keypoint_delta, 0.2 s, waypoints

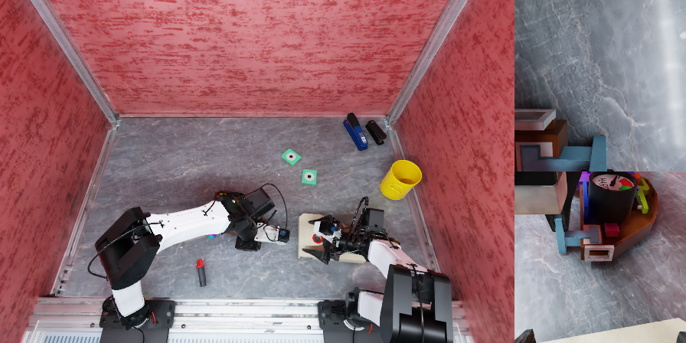R 153 844 288, -87 40 30, 29 -10 95, 80. L -4 872 280, 28 96 -4, -18 1 -98, 11. Camera 924, -1 85 52, 100 1 0

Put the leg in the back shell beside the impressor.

R500500500502500504499501495 L498494501498499489502499510
